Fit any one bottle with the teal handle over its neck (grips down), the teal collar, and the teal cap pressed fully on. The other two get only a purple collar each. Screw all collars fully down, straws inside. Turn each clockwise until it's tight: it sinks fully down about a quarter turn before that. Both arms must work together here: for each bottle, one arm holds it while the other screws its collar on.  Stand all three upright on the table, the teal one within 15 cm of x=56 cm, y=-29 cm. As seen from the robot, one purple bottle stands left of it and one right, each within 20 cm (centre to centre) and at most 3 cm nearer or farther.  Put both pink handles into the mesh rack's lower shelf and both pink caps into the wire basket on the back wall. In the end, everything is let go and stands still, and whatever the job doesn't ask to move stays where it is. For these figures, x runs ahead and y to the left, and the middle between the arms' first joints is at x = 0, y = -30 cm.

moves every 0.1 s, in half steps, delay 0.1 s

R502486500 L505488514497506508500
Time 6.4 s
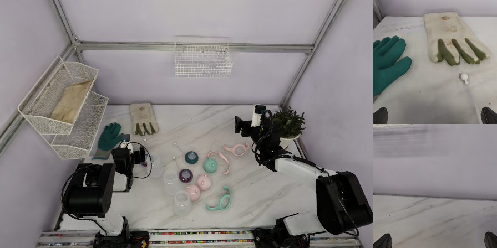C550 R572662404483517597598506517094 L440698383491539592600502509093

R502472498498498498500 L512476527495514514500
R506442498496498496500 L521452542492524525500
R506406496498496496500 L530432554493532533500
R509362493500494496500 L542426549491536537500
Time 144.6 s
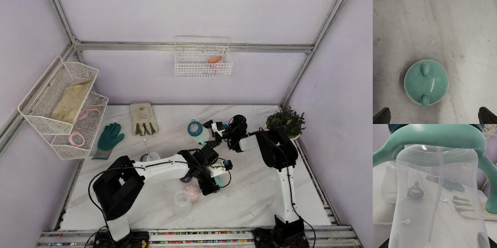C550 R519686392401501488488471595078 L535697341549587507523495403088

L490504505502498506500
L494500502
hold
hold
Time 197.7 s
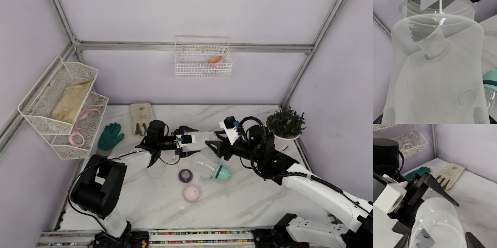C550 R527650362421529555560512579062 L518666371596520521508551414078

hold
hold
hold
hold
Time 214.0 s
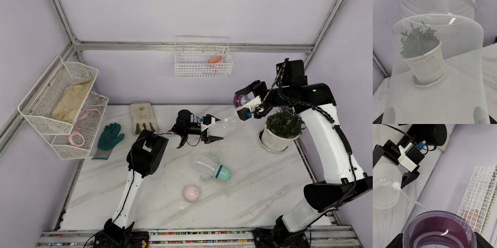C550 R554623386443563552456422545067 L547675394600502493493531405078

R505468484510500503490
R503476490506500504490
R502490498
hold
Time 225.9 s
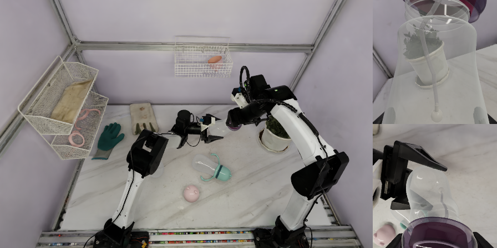C550 R554655386470589534591517537068 L547674395600500496496534406078

R496504494516442479490 L499514488488510505490
R495506490512450479490 L501516482484514505490
R497508490511458481490 L502518478481516508490
R497508490511460481490 L502518478481516508490
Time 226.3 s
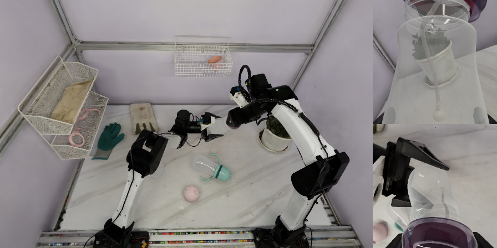C550 R554654387468588535587514547068 L547674397600499500501539408078

R497508492511464481490 L502516480480514506490
R498506498511472485490 L501512488486508505490
R500500500500500500490 L502510494490504503490
R500500500500500500490 L502508496492502503490
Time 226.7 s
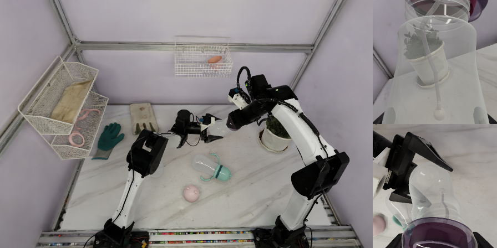C550 R555655385468589532585512552068 L547675395600501494494533406078

L500504502
L500504504
R500498504504494498490 L500504506
R500498504504494498490 L500504506
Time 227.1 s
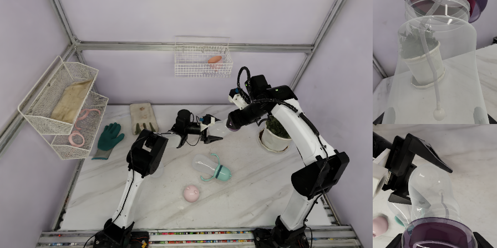C550 R554655385468589531586514549067 L547675394600501492492530405078

R500498504504494498490 L500504506
R500498504504494498490 L500504506
R500498504504494498490 L500502506
R500498504 L500502504
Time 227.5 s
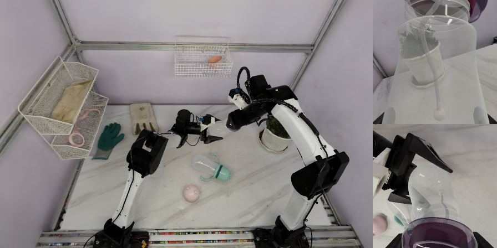C550 R554655385468589531585513550067 L547675394600502492492530405078

R500496502 L500502504
R500496502
R500496502
R500496502495520508490
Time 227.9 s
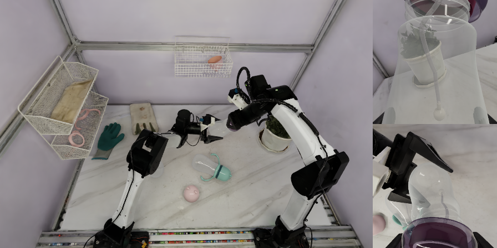C550 R555655385468589531585512552067 L547675394600502493493531405078

R500498502487540515490
R498498500480558522490
R498498500476568526490
R498500500474574528490
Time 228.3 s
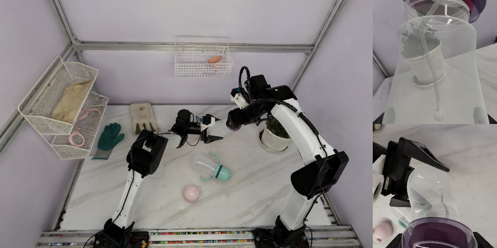C550 R554656385468589531590519539067 L547675394600502493493531405078

R498498502472582530490
R500500500500500500490 L501496508506494498490
R500500500500500500490 L499494516510490497490
L499492518512488497490
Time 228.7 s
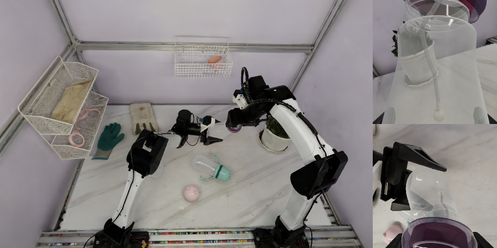C550 R554656385470590530593522528067 L547676393599503489489526404078

R500502494496506502490 L499496508506494498490
R499502492494508502490 L498498504
R499504490492508505490
R499504490492510505490
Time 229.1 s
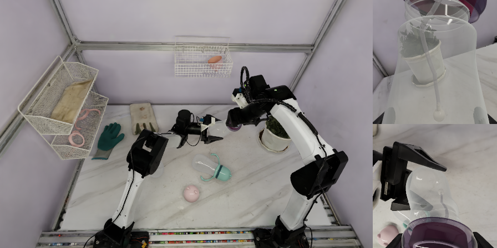C550 R554656386470590532593520532067 L547676394600502493493530405078

R499504488490510505490
R499504488490512505490
R499504488490512505490
R499504492492510505521
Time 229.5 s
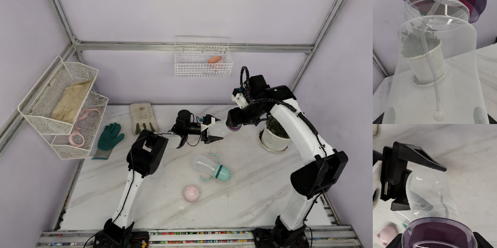C550 R554656386470590532593520532067 L547676394600502493493530405078

R498504494494508502521
R498504496496506502519
R506498504 L497510492492508505490
R513492509509496493500 L497516488491510507490
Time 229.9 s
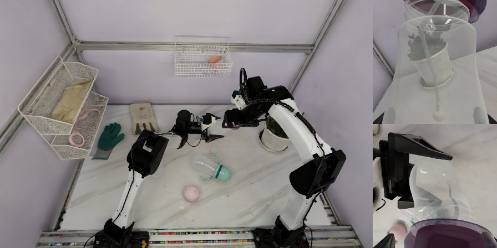C550 R552658383467591527593526526087 L548673396600499498498535406078

R515488511511496493500 L497516488489510507490
R515488513513494493500 L497514490490510505490
R515488513513496493500 L499510492492508505490
R513488513513496493500 L500506494496504502490
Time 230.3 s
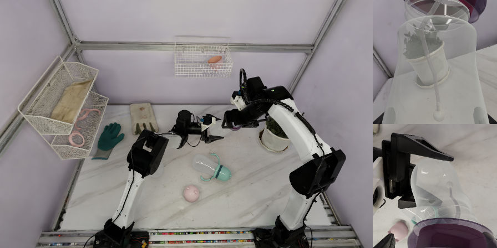C550 R552658383467591526593526526087 L548675395600501495495532405078

R509488509512496495500 L500504498
R506486506508498497500
R504488502
R502488500
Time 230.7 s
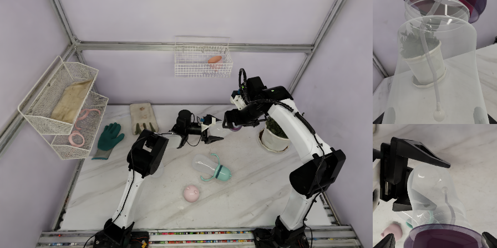C550 R553658385470591529593522529087 L548675394600502493493530405078

R502488500
R500492500
R500494500
R500496502
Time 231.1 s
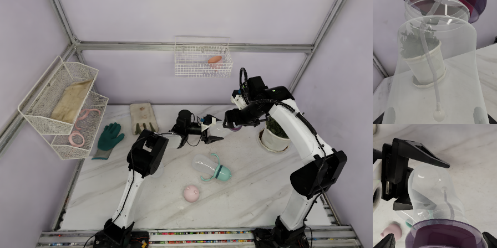C550 R553657384470590530593522529087 L548675394600502493493530405078

hold
hold
hold
hold
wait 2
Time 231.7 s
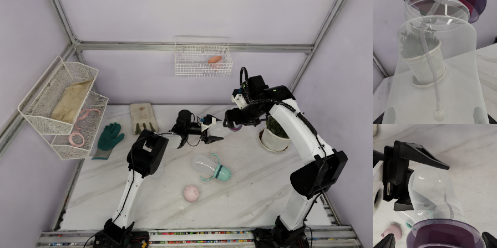C550 R554656385469590531593522529087 L548675394600502493493530405078

hold
hold
hold
hold
